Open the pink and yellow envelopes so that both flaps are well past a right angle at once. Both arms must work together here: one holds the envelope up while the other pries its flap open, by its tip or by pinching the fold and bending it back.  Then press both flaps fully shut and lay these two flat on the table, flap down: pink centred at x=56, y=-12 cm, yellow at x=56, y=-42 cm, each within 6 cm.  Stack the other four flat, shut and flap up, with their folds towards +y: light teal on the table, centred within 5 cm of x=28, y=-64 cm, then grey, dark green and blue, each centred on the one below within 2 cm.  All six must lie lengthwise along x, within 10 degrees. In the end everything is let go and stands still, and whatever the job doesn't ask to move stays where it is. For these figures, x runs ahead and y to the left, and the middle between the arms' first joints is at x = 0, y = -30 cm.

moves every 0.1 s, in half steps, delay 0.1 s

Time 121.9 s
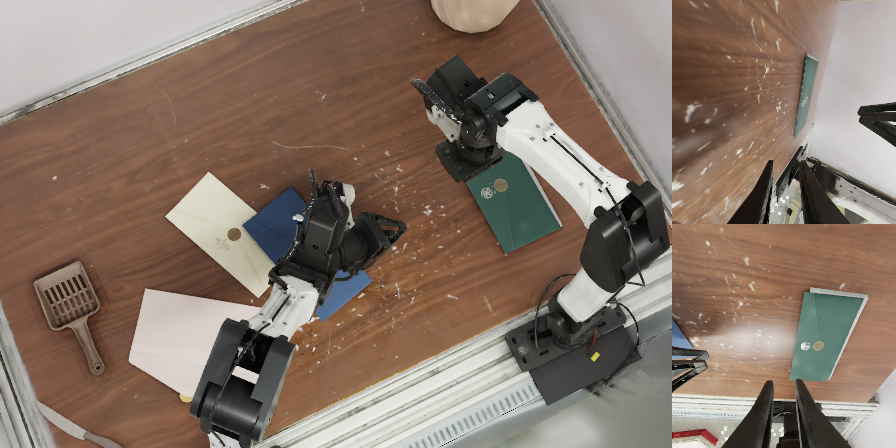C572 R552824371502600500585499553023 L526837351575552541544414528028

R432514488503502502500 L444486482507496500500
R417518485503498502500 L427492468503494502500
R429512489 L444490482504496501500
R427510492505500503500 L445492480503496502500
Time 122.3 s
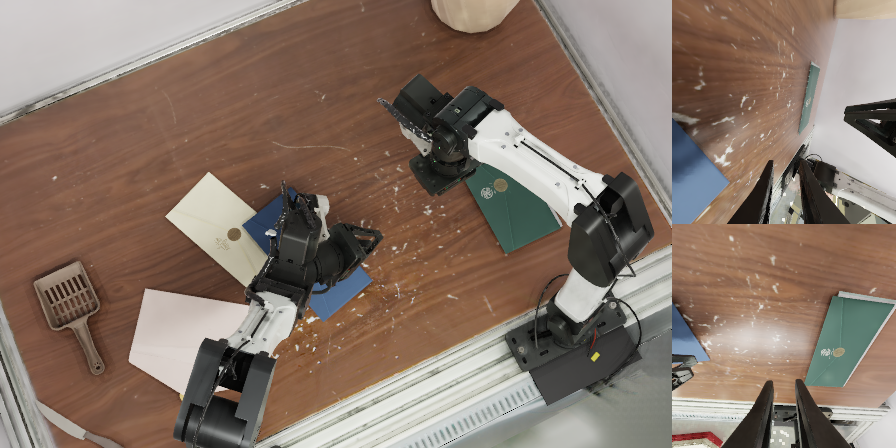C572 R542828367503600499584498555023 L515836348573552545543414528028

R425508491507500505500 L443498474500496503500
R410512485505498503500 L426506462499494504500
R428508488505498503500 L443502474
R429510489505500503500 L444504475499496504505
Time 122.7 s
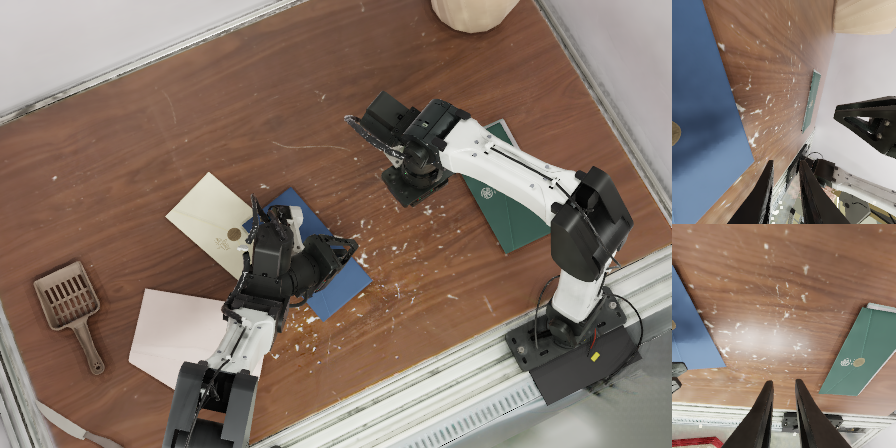C572 R532831365502600499582498557023 L505836343570553548543415530028

R427510489505500503500 L442506471498498503505
R412514486505498503500 L427512460495496504500
R428512488 L445508470495498504500
R433514487504498501500 L449512468497500505500
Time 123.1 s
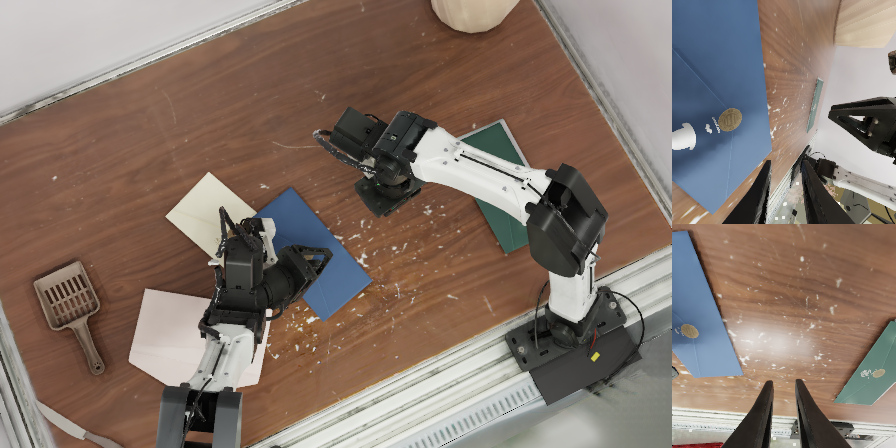C572 R521834362502600500580499559023 L494837340567554551543416532032

R432514486504498501500 L446516466497500505500
R422518486 L437522457495498504500
R430518482504496501500 L440520464496496502500
R443518486 L462516470
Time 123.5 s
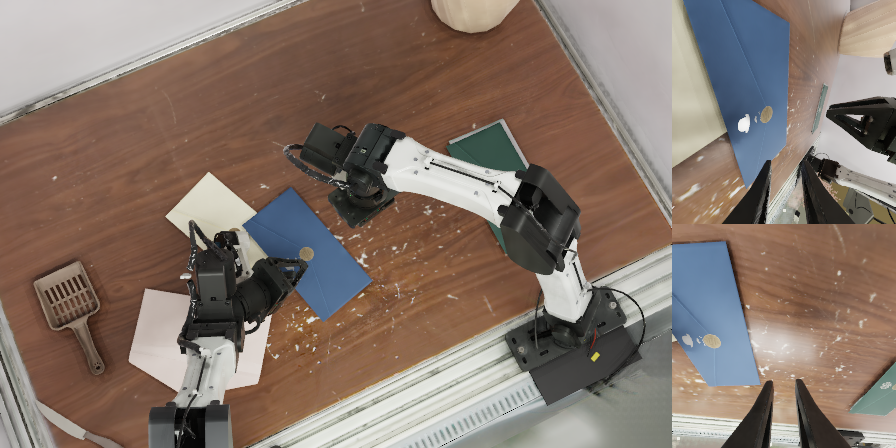C572 R512838359502600500579498561023 L485839335564556552544417534032

R453512491504498501500 L477514477497504500500
R455508495 L484510481
R460508494 L486508485497502500500
R467508494 L488508486
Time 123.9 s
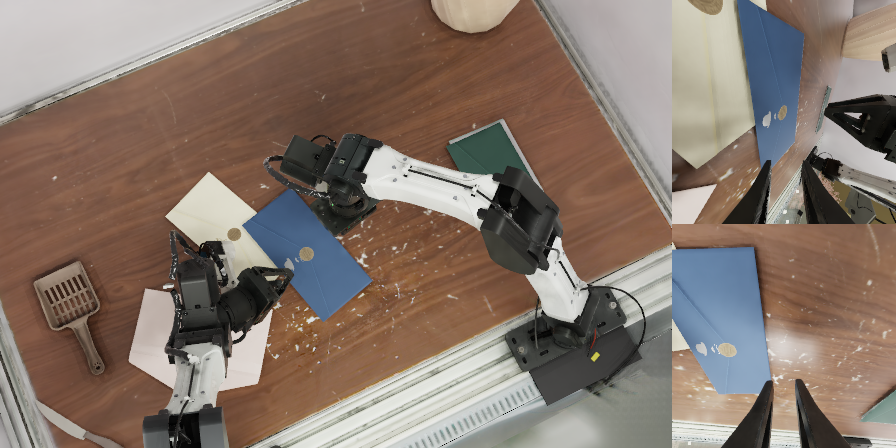C572 R506840357502600500578499562023 L481840333564556552545417534032

R472506495 L489508487
R472504497504498501500 L491506489
R471504496 L491506489497500500500
R473506496 L492506487
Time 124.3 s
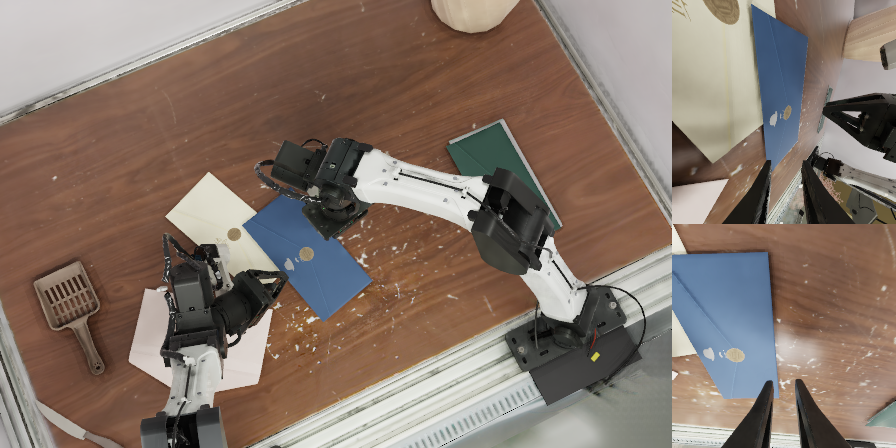C572 R503841357502600500578499563023 L479841332563557552545418534032

R476504495 L494506488
R481502496 L496504492
R486500500 L499504494
R488498499 L499504494
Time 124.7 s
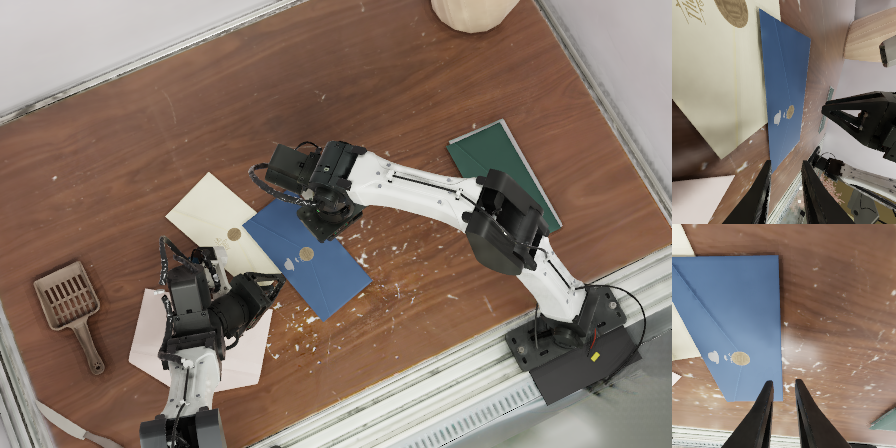C572 R502842356502600500578499563023 L478841331563557553546418535032

R488498499 L499504494
R490498500 L501504496
R496500499 L502502497
hold
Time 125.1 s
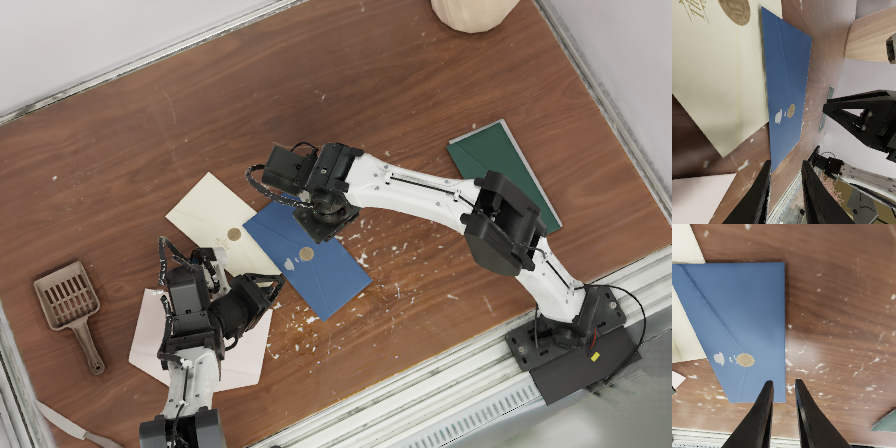C572 R500842356501600502578498563023 L478841331563557552545418535032

hold
hold
hold
R504518501498500499495 L502504501
R505534503498500499495 L502506504
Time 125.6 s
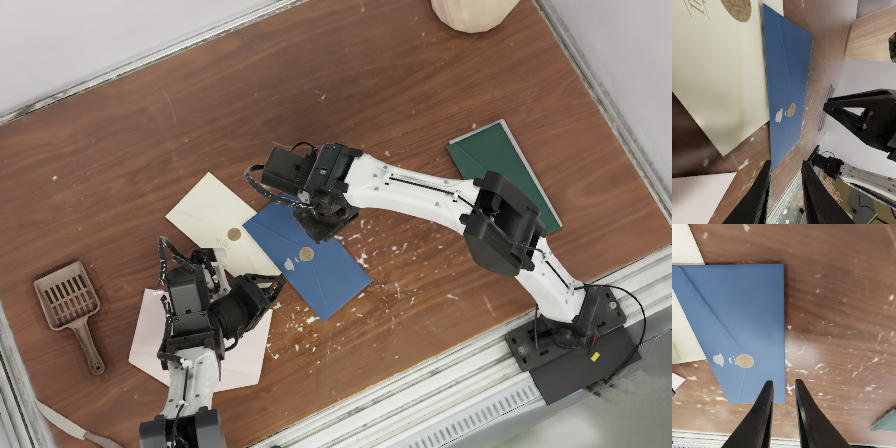C572 R500842356501600502578498563022 L478841330564557552545418535032

R504550505498500499491 L504508505
R505562506498500499493 L505510506
R503556507 L506512509
R501546506 L506514512
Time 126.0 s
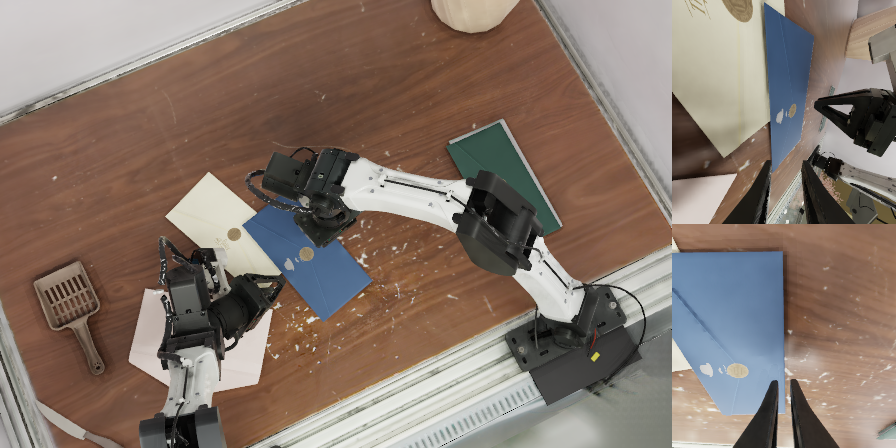C572 R501849356503600501578497563013 L478842331564557552545418535032

R498534506 L507514510
R498528506 L506514512
R501524506 L506514512
R502520504 L506514512
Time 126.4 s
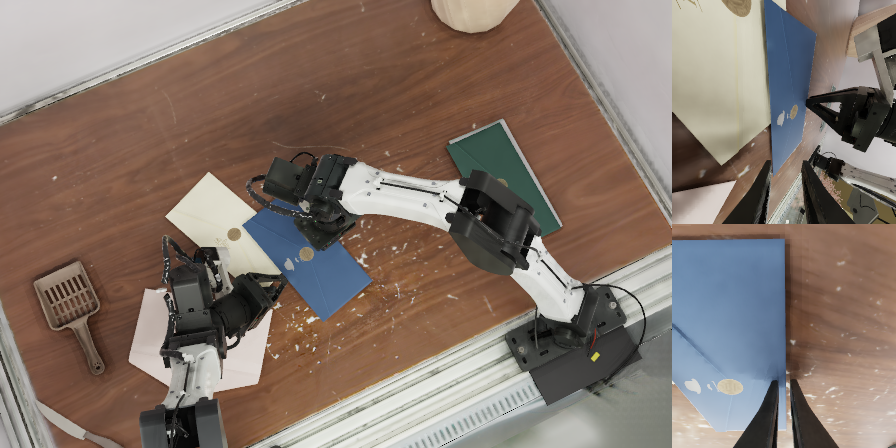C572 R500853356502600502578497563013 L480843331564557551545418535032

R505514503 L506514512
R505512503 L503512512
R505510503500498500494 L502512511
R506510502500498500494 L500512510
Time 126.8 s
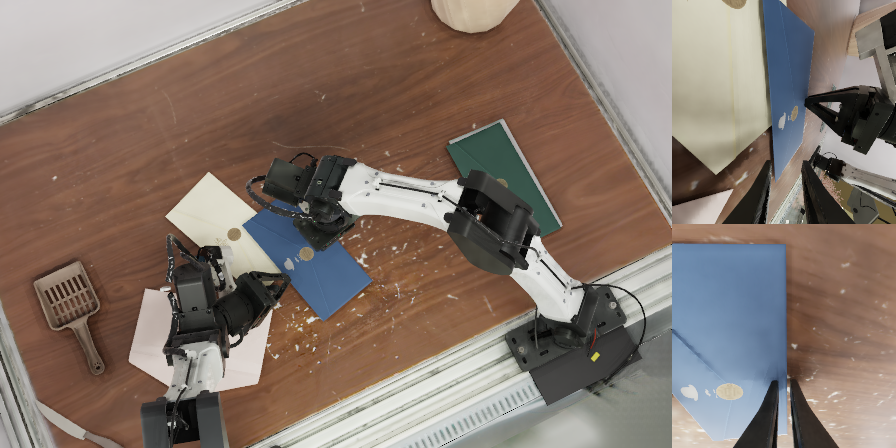C572 R500853356501600502578498563009 L481845332565557551545418535032

R506510502498498499491 L502510511
R506510499498498499495 L503510510
R504508498 L518512520
R502508497 L530514531
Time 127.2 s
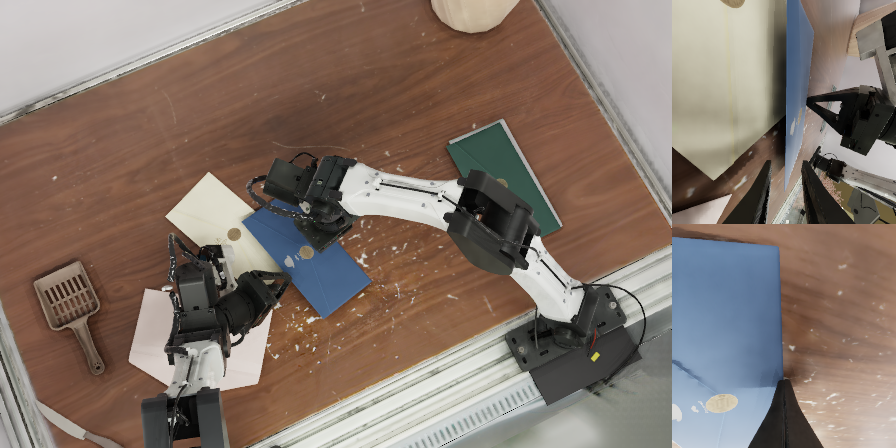C572 R500853357502600503577497563000 L482846333565557550545418535032

R502508497 L537514541
R502508497 L536508550502494501500
R502508497 L518488550504492501492
R502508497 L505476541506492502492
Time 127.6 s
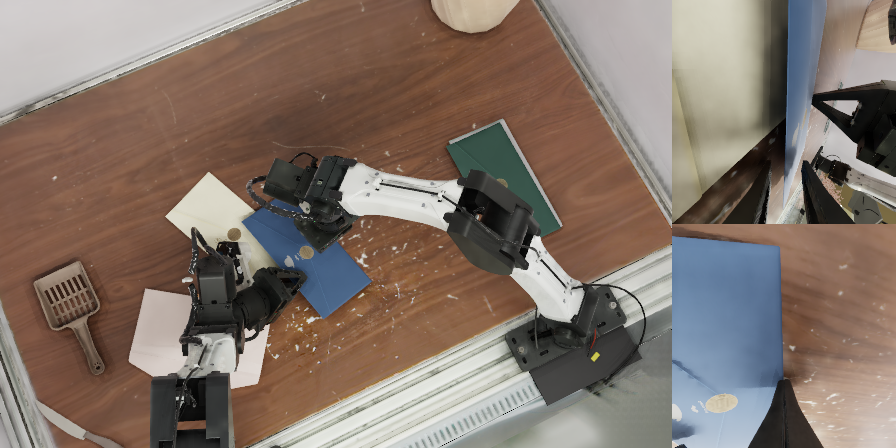C572 R500853357502600503577497563000 L488848335566558548546419536030

R502506497 L496470529506492502482
R502504497 L496466522504492501486
R504492498497500500514 L499462522504494501480
R504482498497500500506 L501456526507496500487
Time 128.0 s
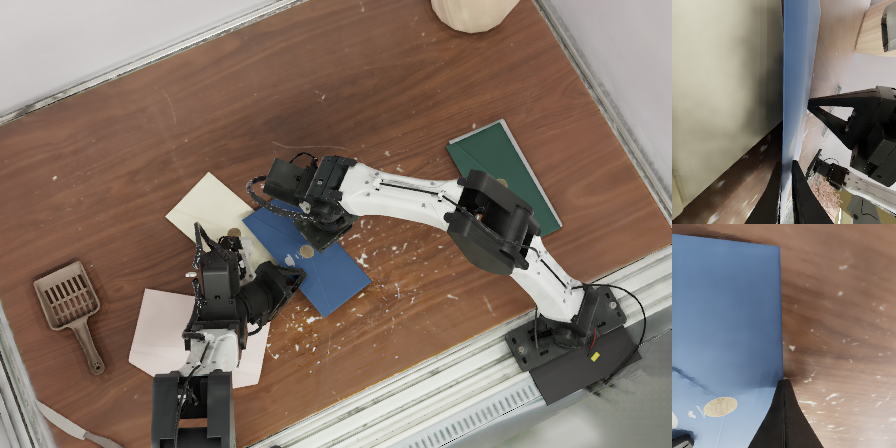C572 R500853357502600503577496563002 L488846336566558549545418536006

R520466502497500500506 L504462525506496502494
R531450505 L500488517497492505500
R553434511497498500511 L497482508497492505500
R563418518499500504509 L496472502498492506500
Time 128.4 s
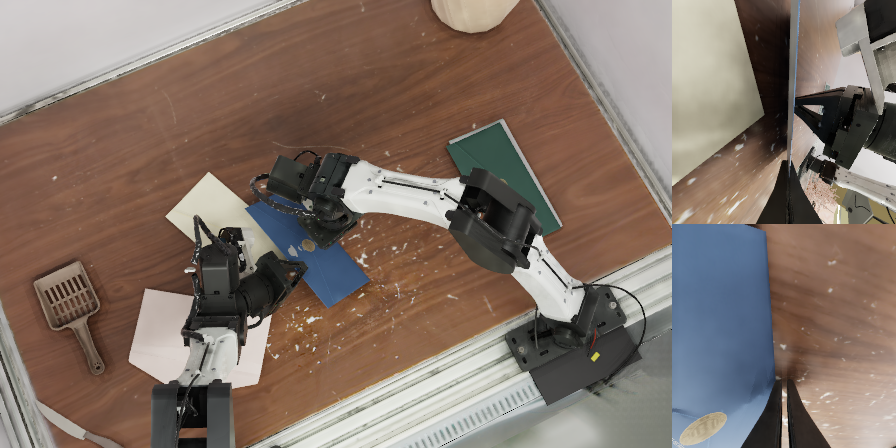C572 R506852359504600502578495563012 L489841338566556550544417535002

R556416518501500506505 L493470500498494506499
R546424515501498506509 L495464504499494504499
R537438510501496506509 L496466509
R535450506499496504505 L496466512
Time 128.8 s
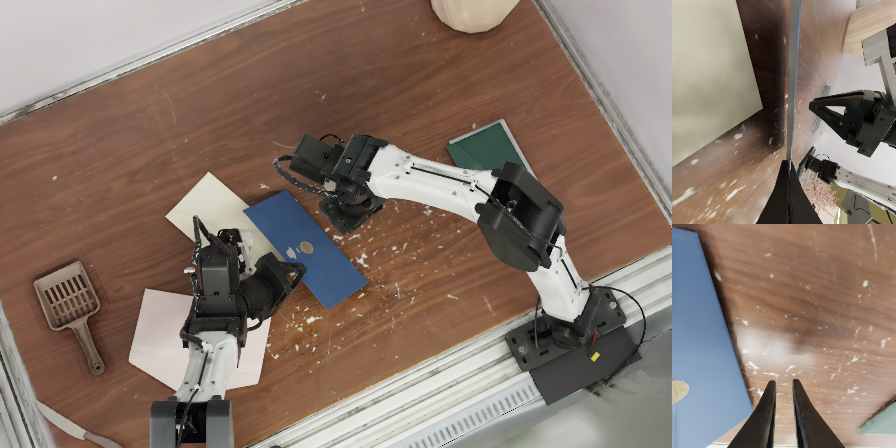C572 R513845362503600502578496563023 L489837337565558549545418536002

R534454504 L498468513
R527452504 L498470513503496502499
R520454502 L498472513503496502499
R519456501 L498472513506496502499
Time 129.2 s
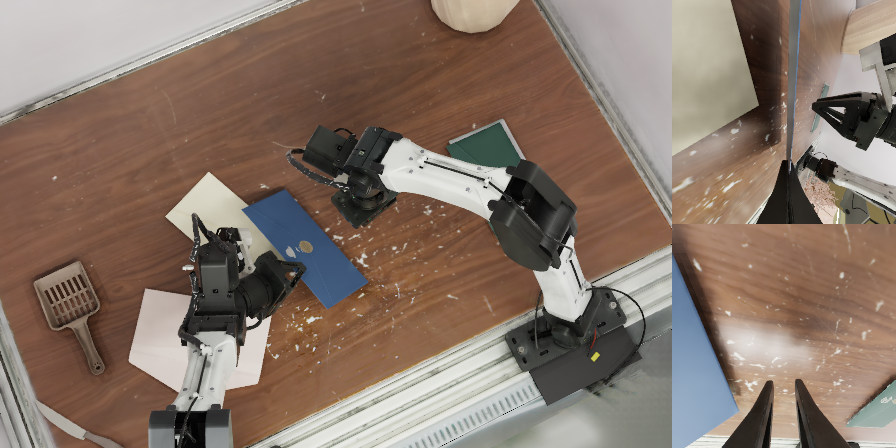C572 R517843363504600502578496563023 L489836337565558549545419537002

R518458503 L498470516506496502499
R518458503 L498470516506496502499
R516458502 L498470516506496502499
R513460499 L498474516506496502499
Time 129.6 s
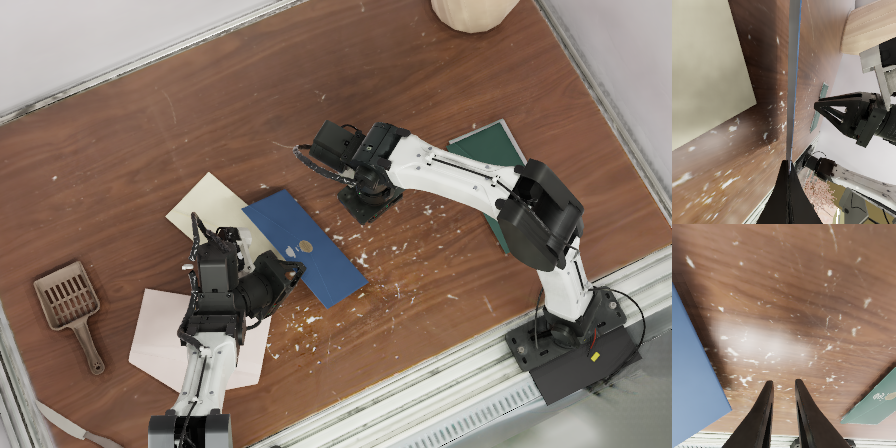C572 R519841364504600502577496563023 L489834337565558549545419537002

R508462496 L498476516506496502499
R505466496 L497478518506496502499
R505466496 L497478518506496502499
R504468498 L497478518506496502499
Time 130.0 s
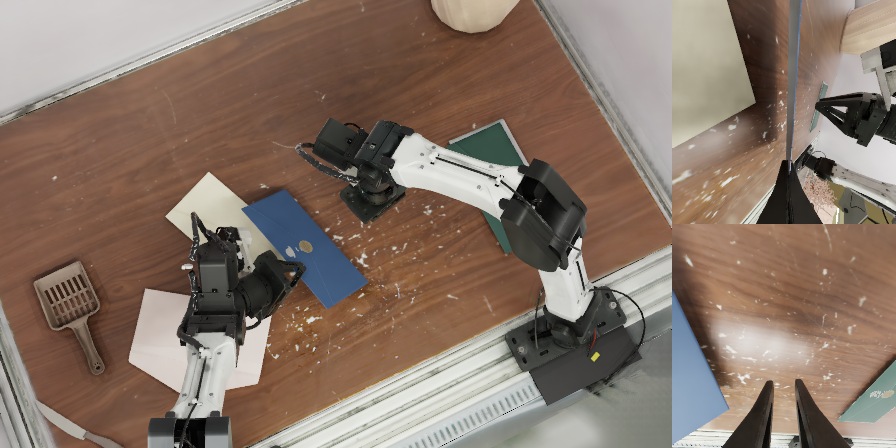C572 R520841364504600502577496563023 L489834337565558549545419537002

R504466498 L500482514506496502499
R502470497 L499488509
R501480498 L499496504
R498492499
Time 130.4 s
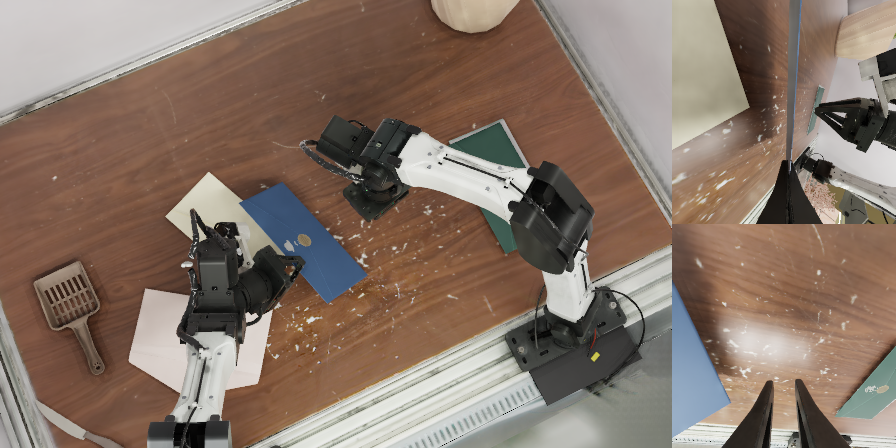C572 R520837364502600503577497563023 L488832338563558551545418536002

hold
R496502502
R496502502
R496502502
R496502502
R496502502
R496502502
R496502502
R496502502
hold
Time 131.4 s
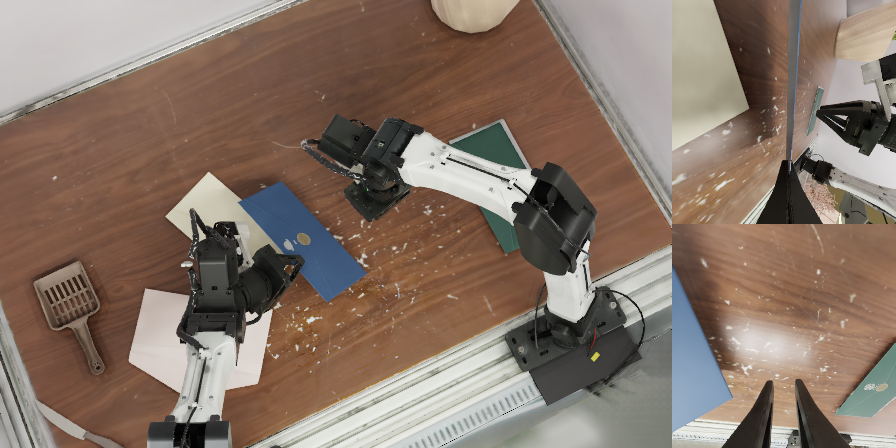C572 R520836363501600503577497564023 L488831339563557552545418536002

hold
R499504502
R499504502
R514478505500504497500 L529492508500504497499
R529452508498506499500 L557484516501508496499
R543430509498510499500 L579480524501508496499
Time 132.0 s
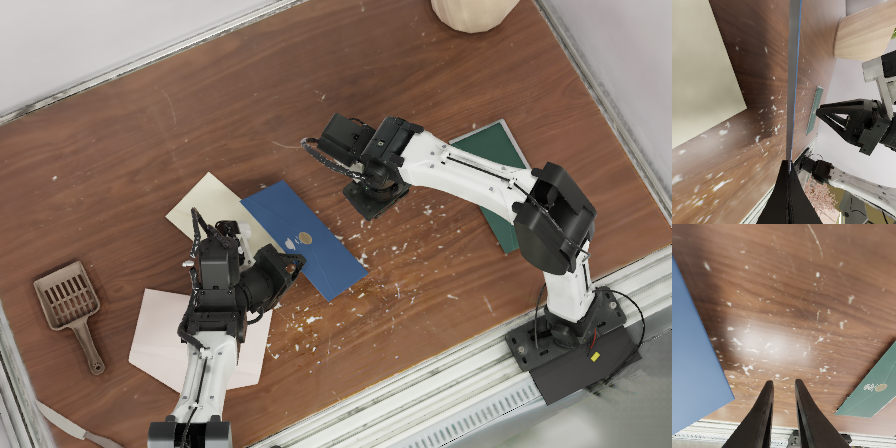C572 R520834365501600503578497563023 L492829339565556551545417533002

R539442504498506499500 L554492521
R550434499500506500500 L548502522497500498499
R560430499500506500500 L552506527495500497499
R573422505500508500500 L568502532497502498499
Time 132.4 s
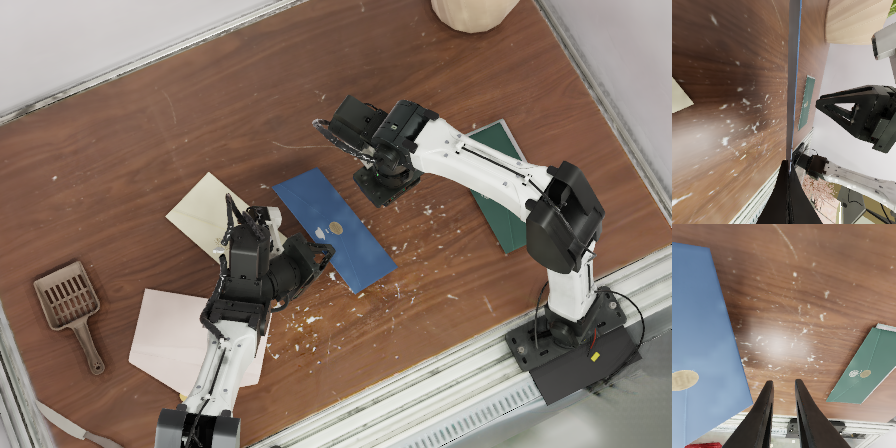C572 R526828367502600502581497559023 L503827343569554548545416530002

R558434502 L554502524
R563444501502504501500 L553502526498500496499
R573456501500504500500 L555506530498500496499
R590456505500504500500 L572510534498502496499
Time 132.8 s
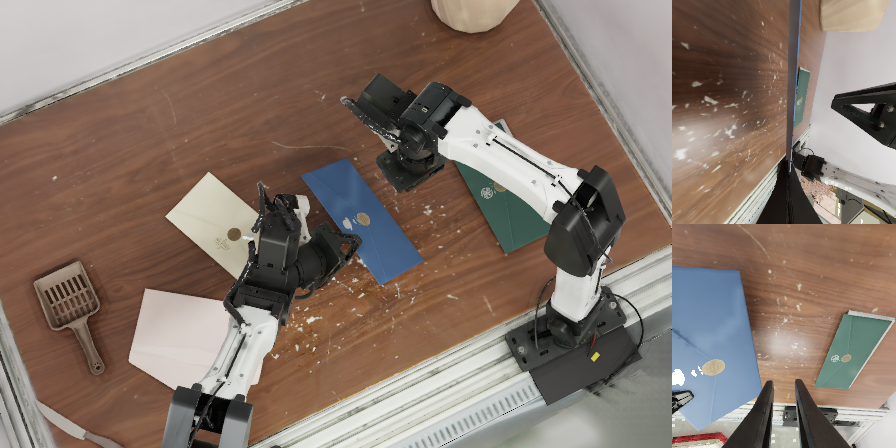C572 R534819370501600502583498555023 L513825346571553546545415528002

R575468502 L557508524
R576476497497502498500 L554508524498500499499
R580486498497502498500 L555508530500500497499
R593488500495504497500 L572512537500502497499
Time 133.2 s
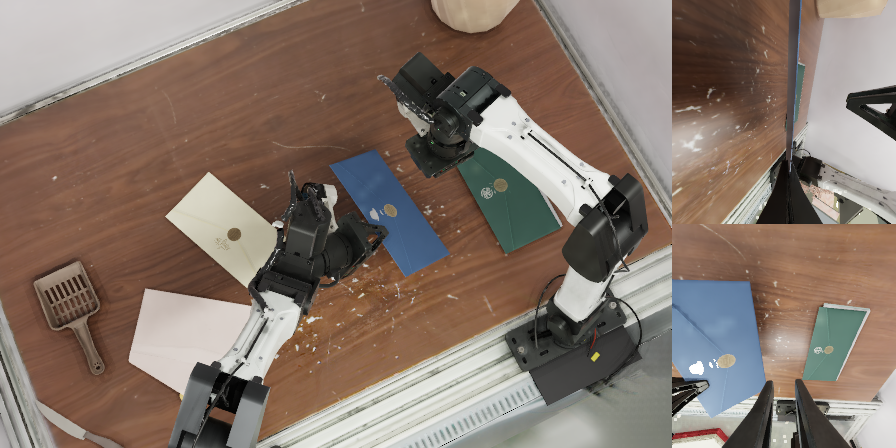C572 R548815374501600502586498550023 L526824351575551543544414525002

R576486497 L557516524
R570488498498500499500 L555516522497502498499
R576496497498500499500 L557514526497502498499
R589500500498502499500 L573514535500504497499
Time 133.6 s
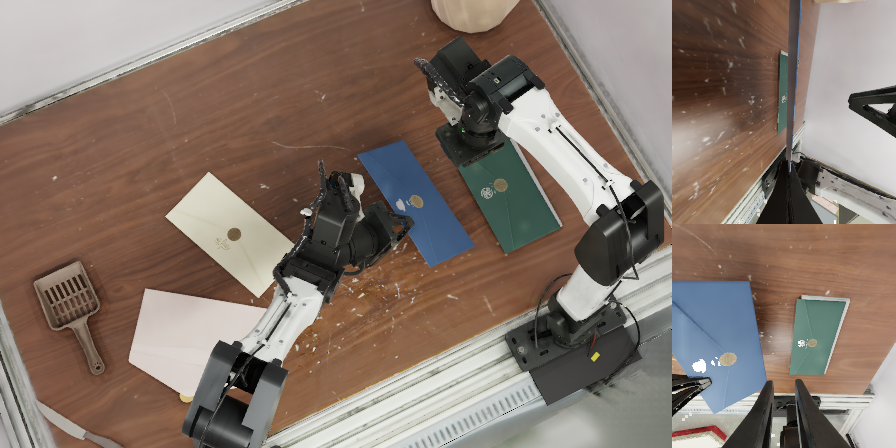C572 R559814376501600501589498546023 L537824354577549541543413523002

R570496498 L557518524
R564496499500500500500 L554522521498502499499
R568500502500498500500 L554526524496500499499
R583504505500500500500 L568526532498502499499
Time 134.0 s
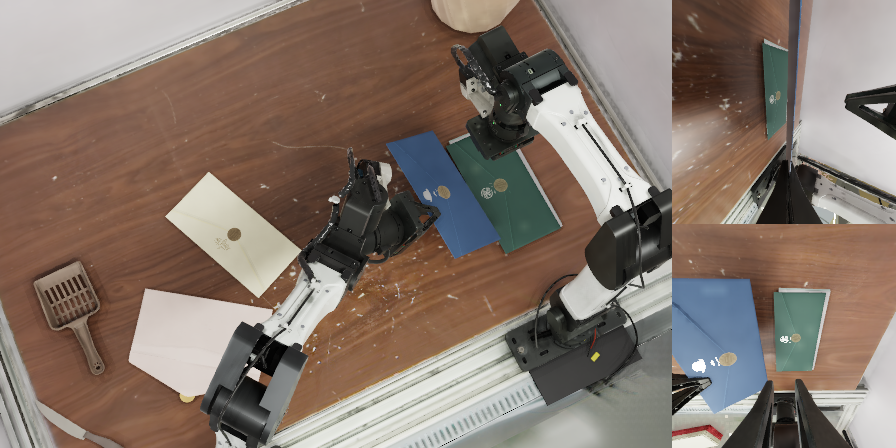C572 R569814379501600501590498543023 L545825357579547539542412521002

R569502503 L558526522
R541498497502496501500 L558532522498504499499
R520496492 L560534526497504498499
R516498492502496501500 L573538535497504498499
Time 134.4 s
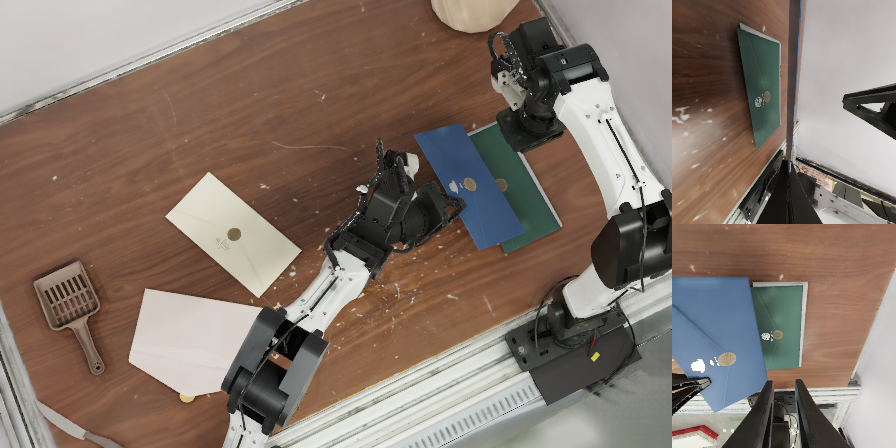C572 R578815381502600501591498541023 L557826361581545536541411518002

R513498489 L556538521
R510498490 L554548517496504499499
R505498486 L555556520497504500499
R502498487 L557560526497504500499
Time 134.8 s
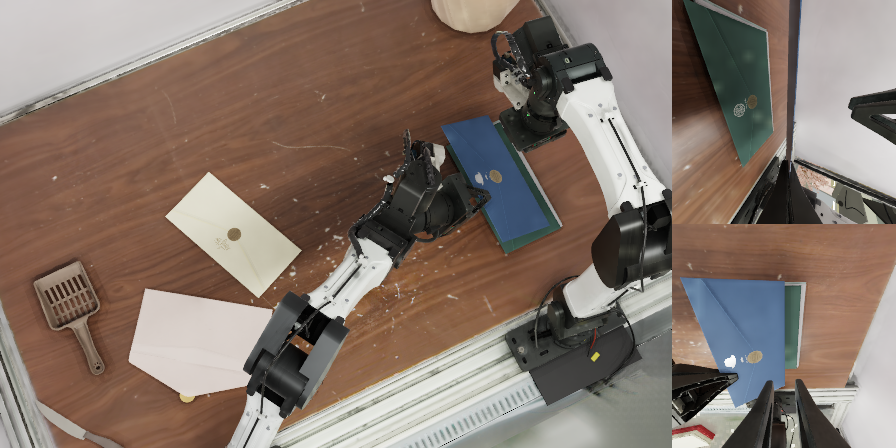C572 R579815381502600501591498542023 L567828365584543534540410515002

R502496487 L541570515
R502496487 L521574505493500503499
R503496490 L505566503
R500498493 L500556507
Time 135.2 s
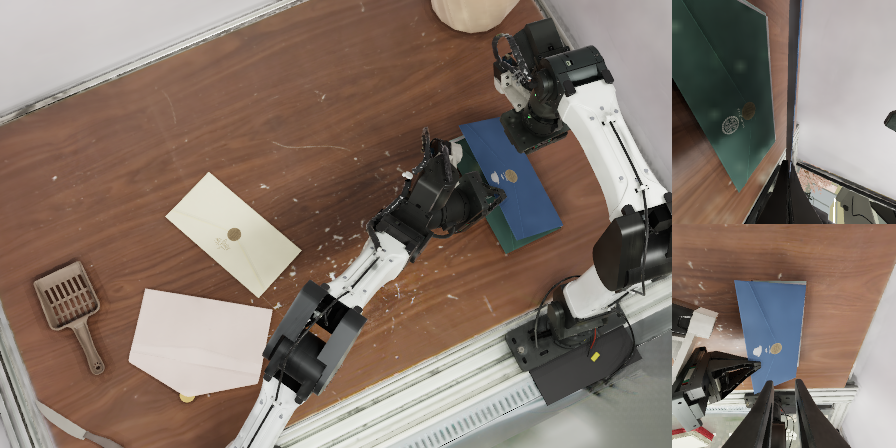C572 R580814380501600502591498542023 L573837366584543532540410516002

R501502496 L498542506
R500502497 L498532506
L498528503
L496530502
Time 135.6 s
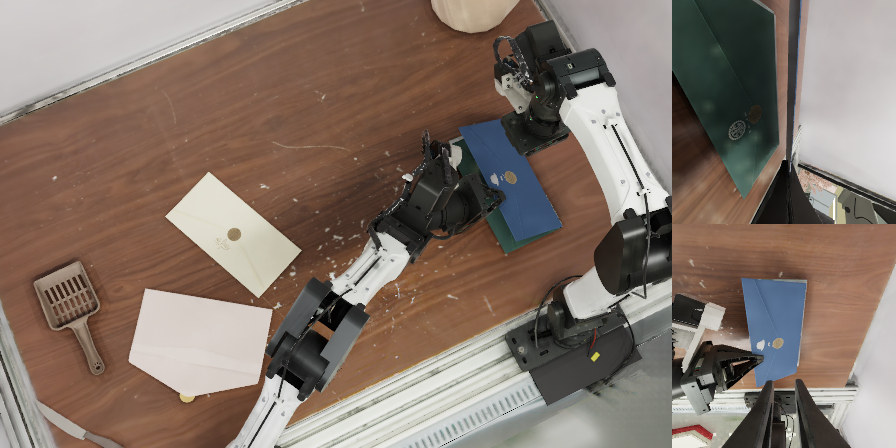C572 R579815380501600502591498542023 L573837367585543532540410515002

L496532502498498503514
L496532502498498503507
L492530501498498503511
L491522499496500502505
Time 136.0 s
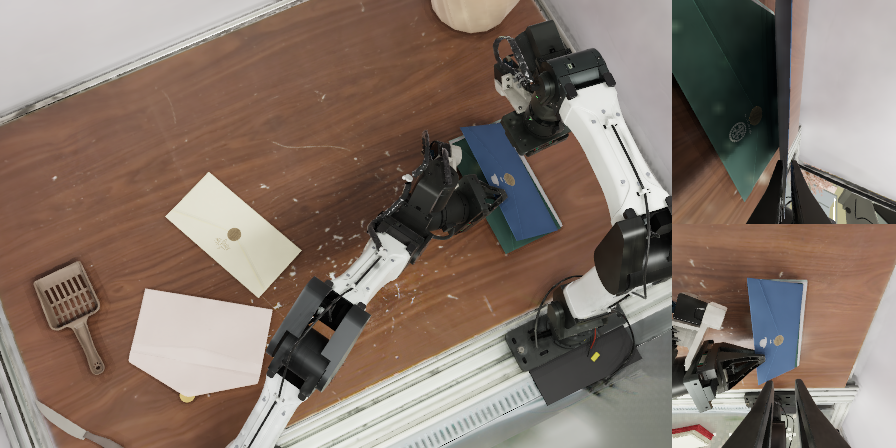C572 R579815380501600502591498542023 L573840367584543532540410516012

L490512497499500502514
L485510497499500502509
L477520491499500502505
L470526486
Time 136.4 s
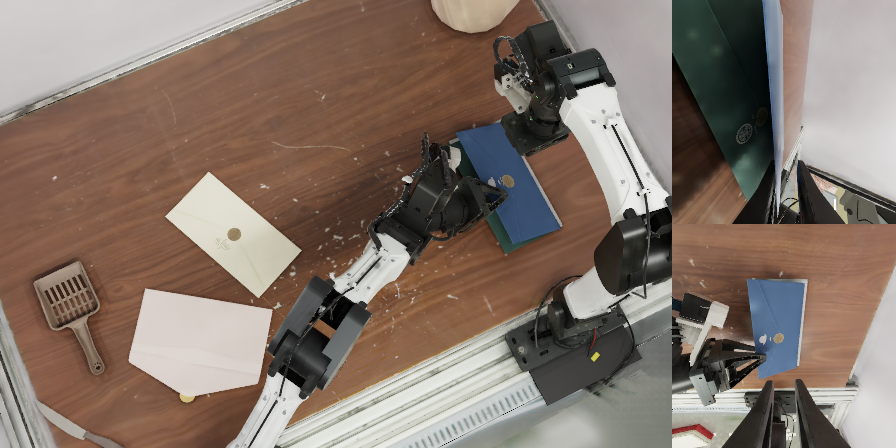C572 R580815380501600502591498542023 L573841366584544532540410516023

L461524482
L454510485
L448476487
L443446486507502497500
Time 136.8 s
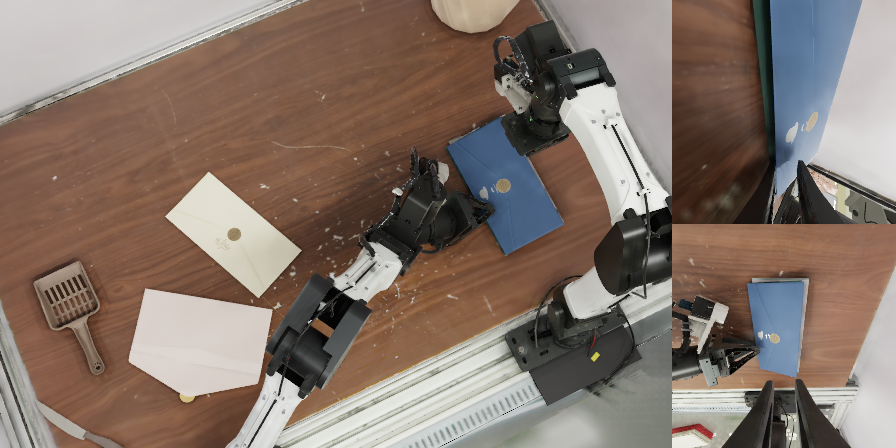C572 R580815379501600501591498542023 L567850363583546531542411520023

L458438490507502497500
L470428491508504496500
L475430490508504496500
L474438484506504499500
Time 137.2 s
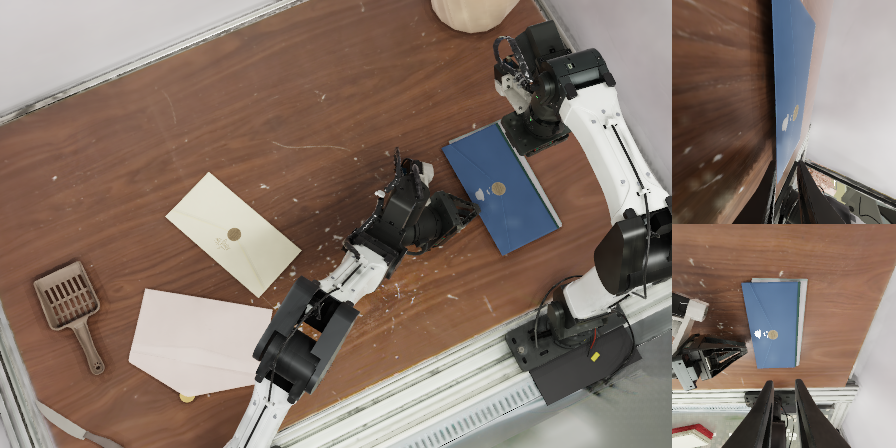C572 R580815379501600501591498542023 L562844362583545532541411519023

L473444486506504499500
L475448487
L477456488
L479460488
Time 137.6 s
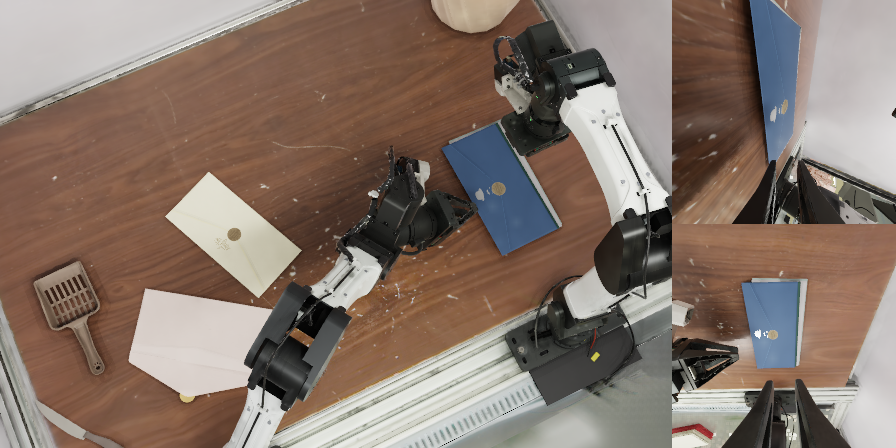C572 R580815379501600501591498542023 L560840361584544532540410518023

L479460488
L479458488
L481458489
L485462490
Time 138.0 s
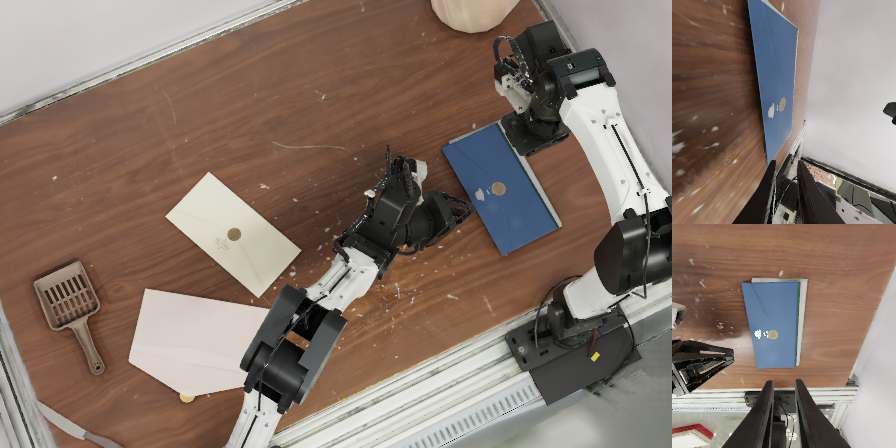C572 R580815379501600501591498542023 L558838361584544532540410518023

L487468491
L488474489
L488474489
L487474491
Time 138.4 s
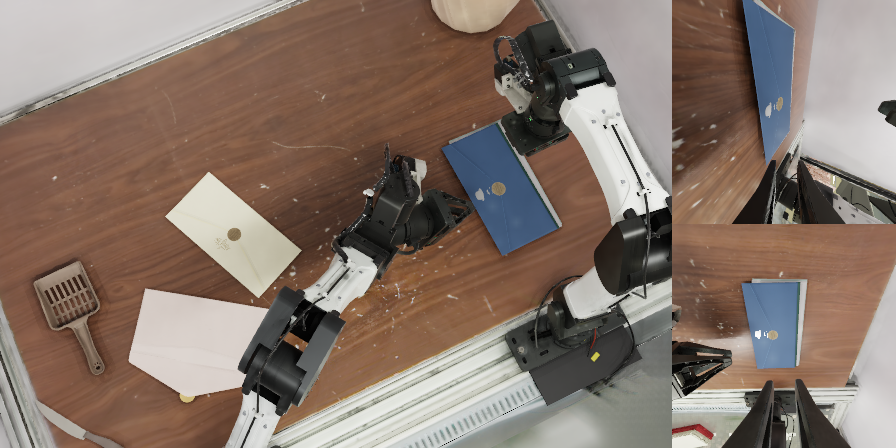C572 R579815380501600502591498542023 L558837360584544532540410518023

L487474491
L490474493
L495482497
L500496497
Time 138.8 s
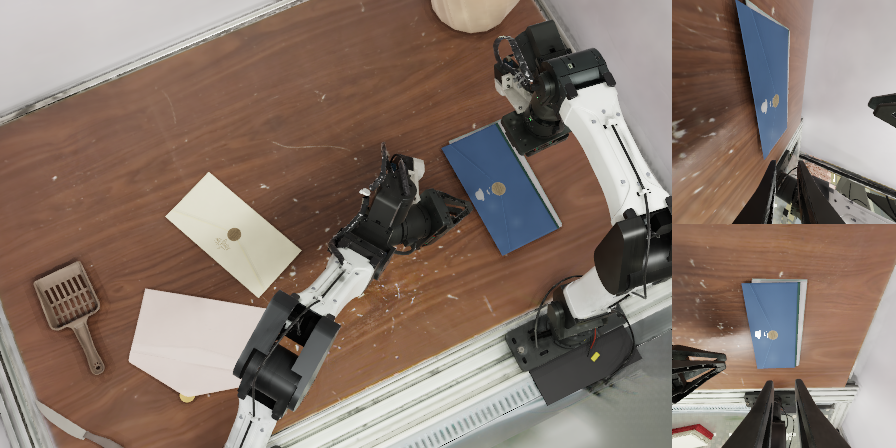C572 R579815380501600502591498542023 L557833360584543532540410516023

L500508497
L500510497
L500508500
L500506500
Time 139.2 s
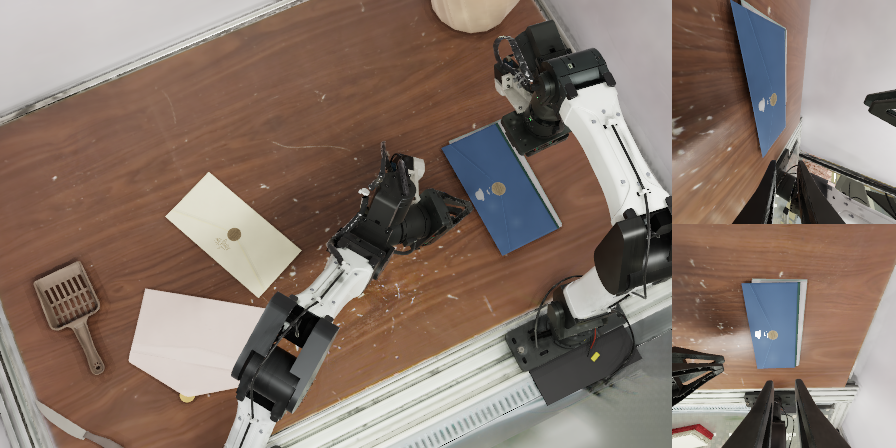C572 R579815380501600502591498542023 L557833359584544532541410516023

L502504501
L502504501
L502504501
hold
L502504501
R471508496502498501500 L471504499499496502500
R443514491503494502500 L441506497498492503500
R422520489505492503500 L420504495498490503500
R412526486505492503500 L411484498502490501500
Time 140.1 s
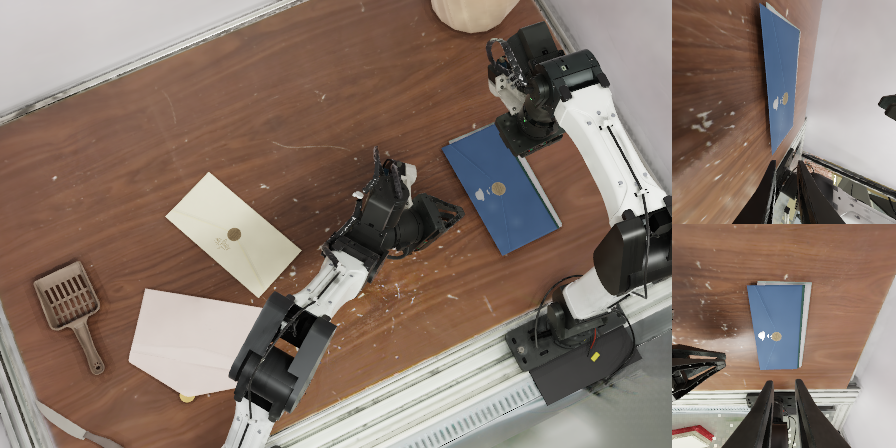C572 R573815379500600503589498546023 L549839358582548532543412522023

R413530487504496505500 L414468500508492499500
R412530489504496505500 L417468495508492499500
R431526493 L439474496508496499500
R430524492505500503500 L439478496508496499500
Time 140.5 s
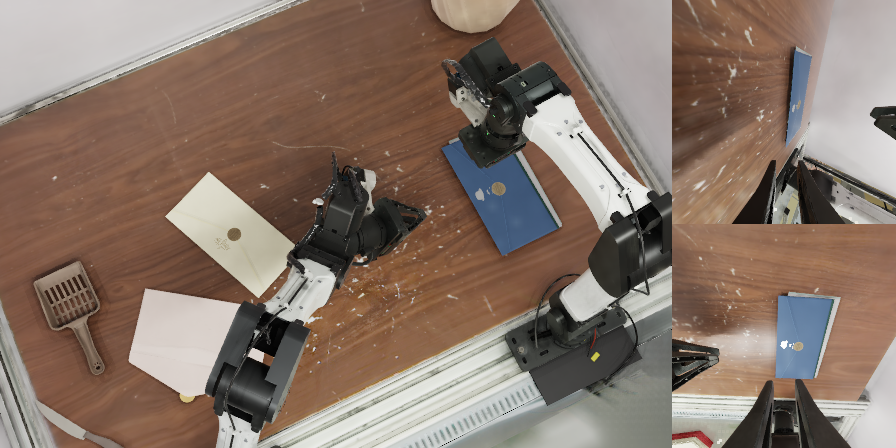C572 R560818377498600505586499551023 L535837357579549537542413525023

R425526491505498503500 L435478495507496500500
R412526489505496503500 L420480492506494499500
R436522493 L441478497507496500500
R435518498508500503500 L440482494504496501505
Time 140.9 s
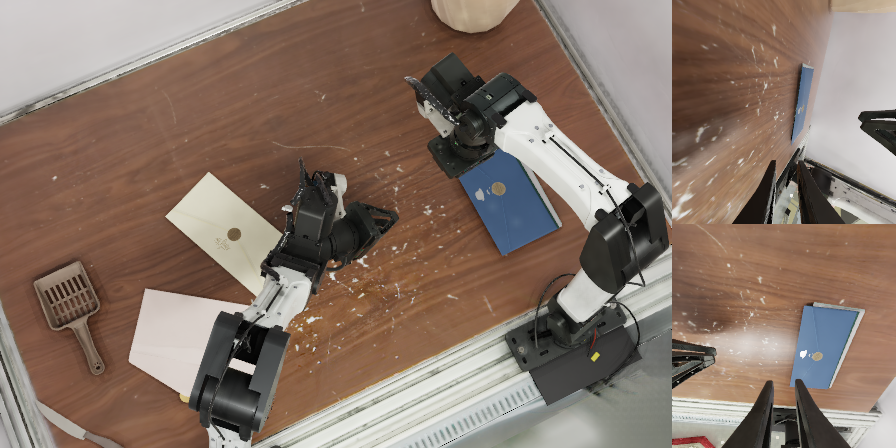C572 R548822374497600505584500554023 L523836357577549542541413526023

R428512500511498505500 L438488490503496502505
R411514498513496507500 L424492483500496503500
R428510500511496505500 L439490489
R430512504509498504500 L438490490502496501500
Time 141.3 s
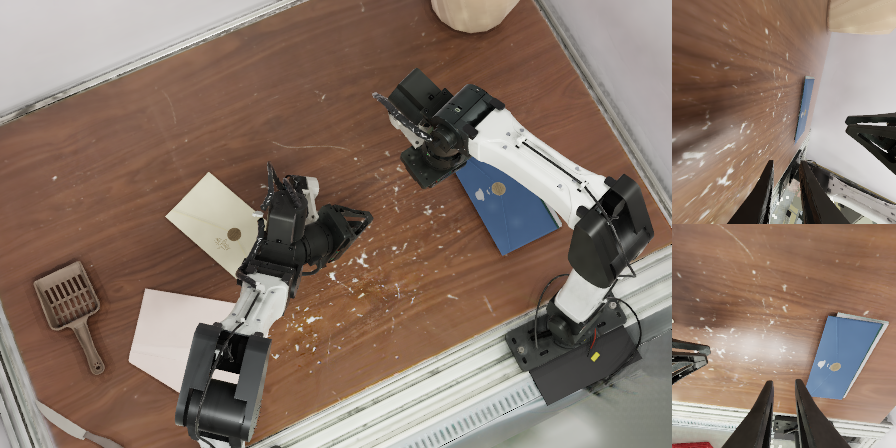C572 R537824372495600506582501557023 L511836356574550545541413528028

R426510504511498505500 L437492485502496501500
R410512502513496507500 L424496480499496502500
R431512500511496505500 L440494487
R433512501512498504500 L439494489500498503500
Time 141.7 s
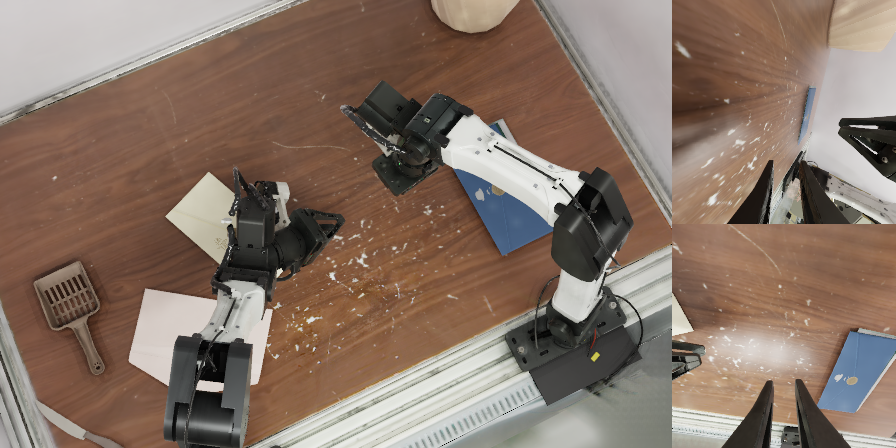C572 R526827370492599508580502561023 L500836356571551549541414530028

R427512502512498504500 L438496483500498503500
R410514499514496505500 L426498479498496503500
R430512499511496505500 L440496484
R432514498509498504500 L443496484500498503500
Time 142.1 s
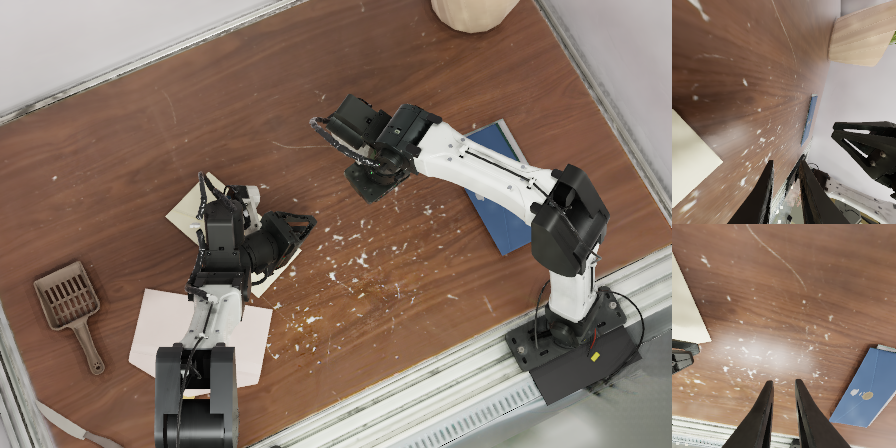C572 R515829369491599510577501564023 L488836355568552552541415533028

R428512500512498504500 L441500480499498502500
R410514502514496505500 L427500478499498502500
R429514496510496503500 L441498483
R432516496510496503500 L444498482499498502505
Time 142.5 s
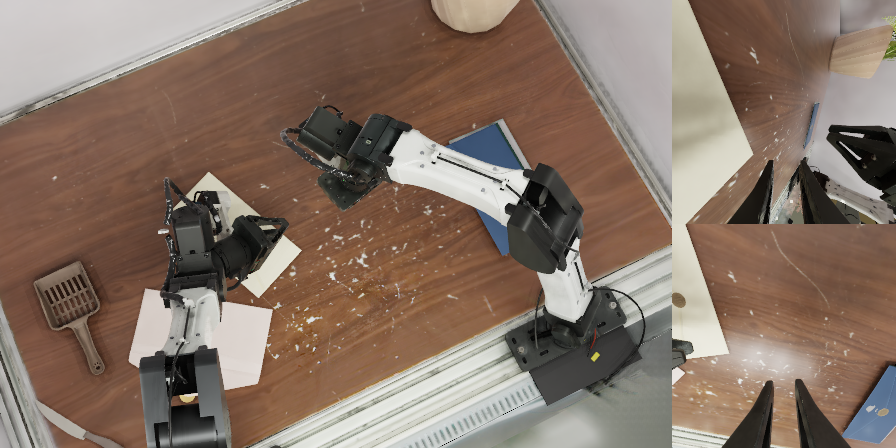C572 R504832367489599512575501566023 L476837354565553555540415535028

R431514500510496503500 L441498483499498502505
R415516498512494504500 L428496483499498502500
R436516493510496503500 L442494488
R438522490509496501500 L445492490502498501500
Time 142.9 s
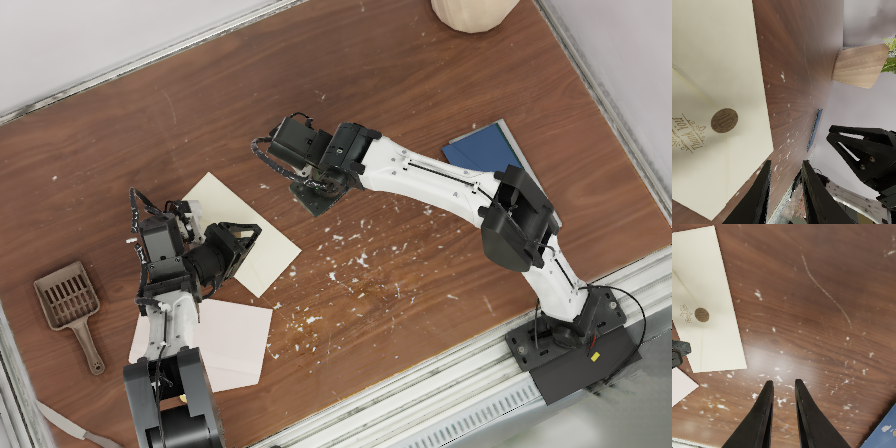C572 R492834367486598514572501569023 L465838351561555557539417539032

R433522494510496503500 L444494492502500501500
R415522496512496504500 L433498491499498502500
R431524493509496501500 L439498496
R444524489507496500500 L444510492497498500500
